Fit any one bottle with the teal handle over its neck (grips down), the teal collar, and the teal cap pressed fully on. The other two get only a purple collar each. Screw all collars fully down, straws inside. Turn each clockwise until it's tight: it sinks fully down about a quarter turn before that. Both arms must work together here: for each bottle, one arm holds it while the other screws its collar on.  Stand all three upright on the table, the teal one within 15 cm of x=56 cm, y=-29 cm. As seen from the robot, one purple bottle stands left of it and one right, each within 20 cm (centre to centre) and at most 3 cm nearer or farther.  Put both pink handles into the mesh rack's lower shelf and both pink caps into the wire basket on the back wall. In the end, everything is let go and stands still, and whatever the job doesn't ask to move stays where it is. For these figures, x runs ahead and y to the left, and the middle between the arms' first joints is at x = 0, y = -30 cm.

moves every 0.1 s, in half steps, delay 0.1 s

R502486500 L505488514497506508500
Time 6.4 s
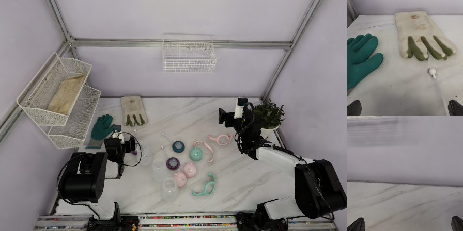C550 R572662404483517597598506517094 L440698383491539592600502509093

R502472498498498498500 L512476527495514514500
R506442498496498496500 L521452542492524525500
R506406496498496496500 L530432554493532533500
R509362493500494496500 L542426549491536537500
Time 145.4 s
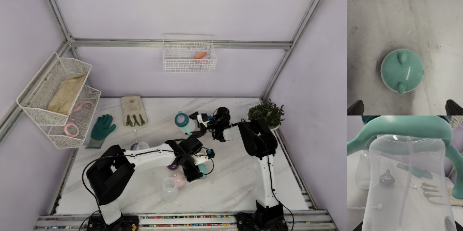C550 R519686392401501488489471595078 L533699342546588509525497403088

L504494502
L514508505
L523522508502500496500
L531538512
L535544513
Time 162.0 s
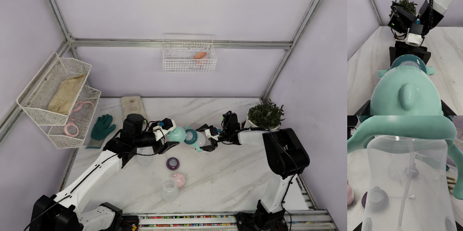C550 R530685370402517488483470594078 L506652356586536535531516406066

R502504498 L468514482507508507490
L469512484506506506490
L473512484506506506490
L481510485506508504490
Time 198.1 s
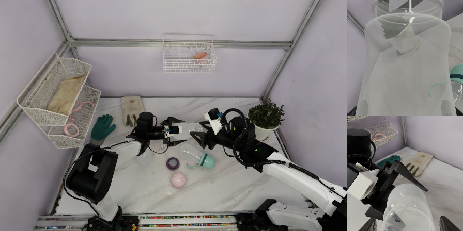C550 R527650363422529555560513579069 L518666372596520521508551415078

hold
hold
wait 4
R519492486
R536486473
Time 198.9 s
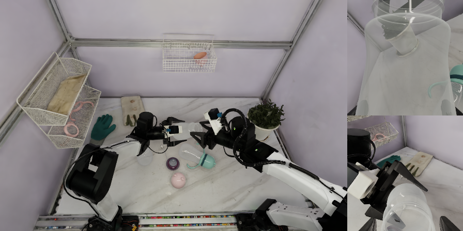C550 R527650363422529555560513579069 L518666371596520521508551414078

R547486458502496496500
R548498450501492490500
R519534458498480476500 L477498508494496500490
R494564470495472464500 L453494518490492499490
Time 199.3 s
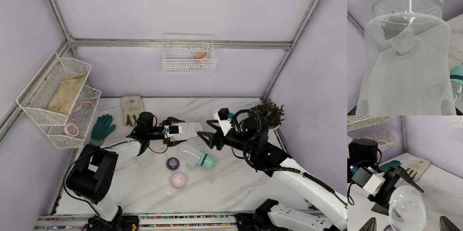C550 R533643358421525556559508580069 L518666371596520520508551414078

R476574478495468460517 L426490526484488497490
R472562480499468464517 L412484529480486498490
R476546478504470470510 L419480521480488498490
R476540478506470471500 L423478518480490496490
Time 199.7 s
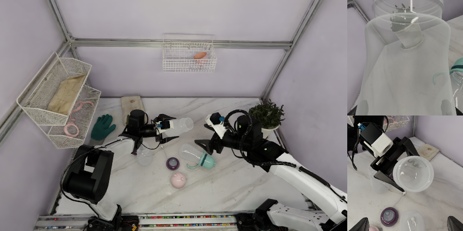C550 R531652357420539545549500587085 L507666376594520526515545412078

R476540478506470471500 L423474520479490494490
R476542480504470472500 L424470524481490493490
R478544480502470472500 L422468524481490493490
R478546482502468472500 L422468522481490493490
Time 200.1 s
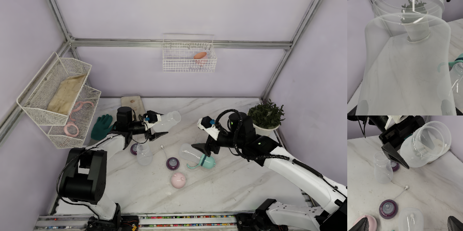C550 R527656356420547537537490593085 L494664380593520531523535409078

R480544480502470474500 L423472520481490491490
R480546480502468472500 L421476520481490491490
R482546479502468472500 L421478520479490490490
R484544481502468472500 L426480522479490490490
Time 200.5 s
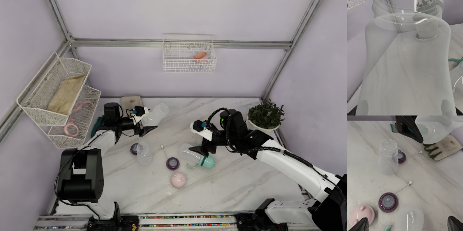C550 R524661355422556528522483596085 L481660385591519537531528409078

R484552481501466468500 L428486522477490490490
R482558479501462464500 L432494522477490490490
R480564480501458462500 L453498514481494491490
R484568481503458458500 L476502506485498493490
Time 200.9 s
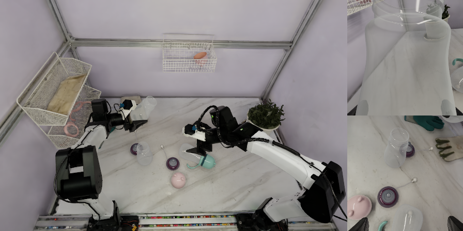C550 R520666356427566518504477597085 L470657389589518542538521410078

R491568483503458458500 L494504500490502495490
R495566482504458456500 L498502500492502497490
R499566482502458456500 L496500502494502496490
R500568480502458454500 L496500502494500498490
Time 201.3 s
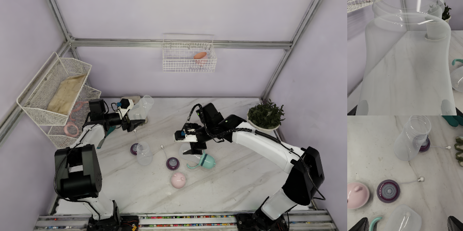C550 R515673357437577508480473594085 L468657389589518542539517410078

R502570478502458454500 L496500502
R504572476502458454500
R506572475502458452500
R506570477502458452500
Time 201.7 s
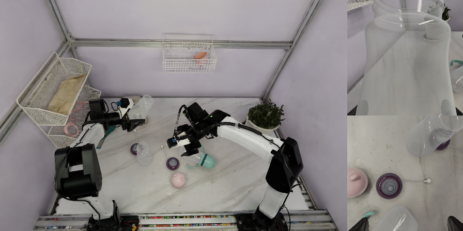C550 R511680357450587502456473586085 L468657389589519541539515409078

R508570477502458452500
R510572475500458450500
R514574475500458450500
R516570475500460450500
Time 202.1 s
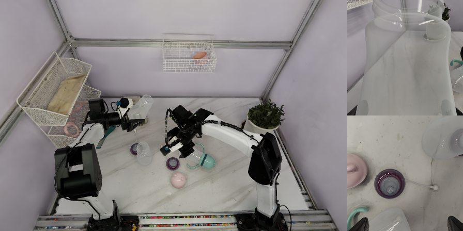C550 R507687358466594499436478573085 L468657389589519541539514409078

R526556474499470458500
R528550474499474462500
R528544476497478464500
R524542476497478466500
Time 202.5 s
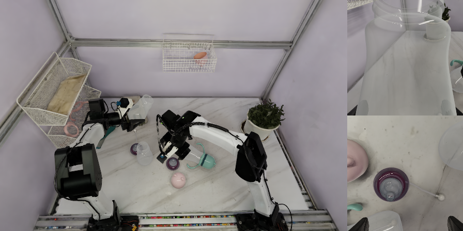C550 R505693358480598500422484561085 L468657389589519541539514409078

R524544476495480466500
R530538474494486470500
R530534476492488473500
R530534476494488472500
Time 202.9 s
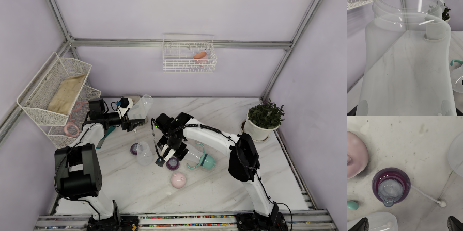C550 R504697358487599501416489554085 L468657389589519541539514409078

R526536476494486472500
R526538474494486470500
R528532474492490475500
R532526475490494477500
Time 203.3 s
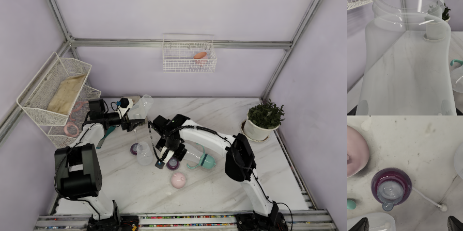C550 R504699358492600503413492549085 L468657389589519541539514409078

R534522477490496481500
R532520477490498481500
R532522477490498481500
R530522478489498483500
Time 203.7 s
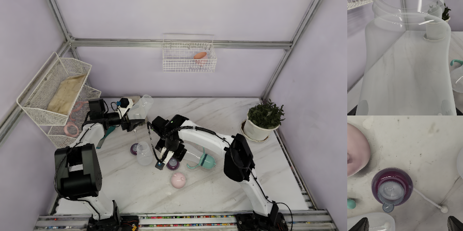C550 R504699358494600503412493548085 L468657389589519541539514409078

R526518480491498485500
R521514482493498489500
R513506487495500492500
R509504491
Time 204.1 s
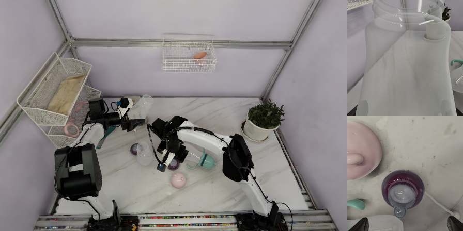C550 R507701356500600500412500547085 L468657389589519541539515409078

R506504496
R504504500
R502504500
R502504500
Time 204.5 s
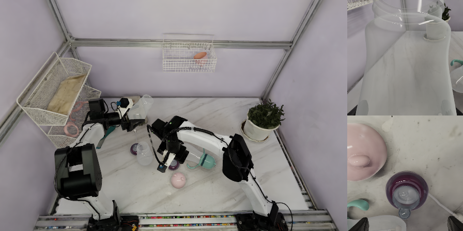C550 R508701355501600499412502547085 L468657389589519541539515409078

hold
hold
hold
hold
